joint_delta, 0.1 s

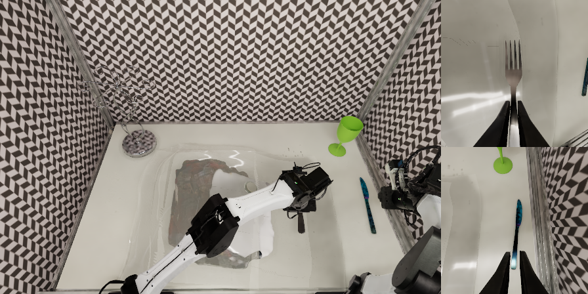R joints -37 79 53 -35 -17 -30, 293 -463 122, 53 -4 -84, -5 -100 2, 16. L joints -62 147 134 -54 -6 -54, 296 -206 54, 27 -31 -91, -15 -95 28, 11. Camera -109 67 878, 63 0 -78, 0 -100 0

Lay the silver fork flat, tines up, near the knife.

R500500500500500500493 L512423472488512517489
